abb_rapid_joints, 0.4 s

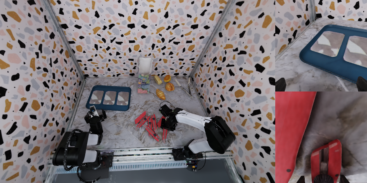R joints 30 83 41 -46 -1 50, 184 -193 18, 1 3 -100, -33 -94 -3, 46. L joints -6 81 6 59 -24 -4, 325 339 94, 92 31 -26, 31 -95 -4, 98. Camera -113 73 882, 61 -8 -79, -9 -100 3
T_ROB_R: MoveAbsJ [29.9,82.9,40.7,-46.4,-1.3,49.7], vmax, fine, tool0;
T_ROB_R: g_MoveTo 46.3;
T_ROB_L: MoveAbsJ [-6.0,81.5,6.2,59.1,-24.0,-3.7], vmax, fine, tool0;
T_ROB_L: g_MoveTo 98.4;

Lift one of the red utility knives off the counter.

T_ROB_R: MoveAbsJ [30.1,83.7,40.8,-46.4,-0.9,50.3], vmax, fine, tool0;
T_ROB_R: g_MoveTo 45.6;
